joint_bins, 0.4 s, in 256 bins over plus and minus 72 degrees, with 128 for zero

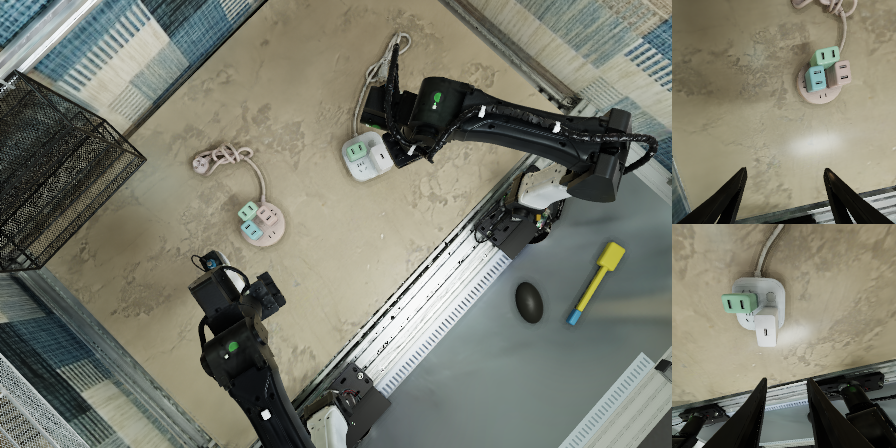R joints 25 91 83 -80 0 45, 256 -186 164, 0 0 -100, -35 -94 0, 39. L joints -14 81 71 -65 0 0, 288 230 166, 24 -7 -97, -25 -97 0, 77. Camera 212 63 1011, 6 -6 -100, -73 -68 0

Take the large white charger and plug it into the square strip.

done
